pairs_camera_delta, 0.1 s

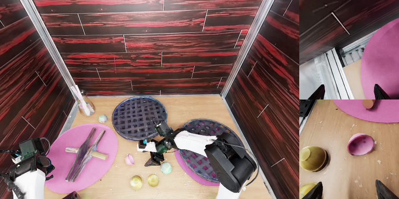R -19 301 731, -71 61 35, -14 -61 78, 76. L -488 327 590, -63 54 56, 39 -40 83, 70. Camera 796, -3 -70 -71

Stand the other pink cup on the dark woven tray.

R: position x=-47 y=-11 z=+15 rotation rx=+4.1 ry=-14.4 rz=+3.0 | L: position x=+0 y=+0 z=+0 grip=+1
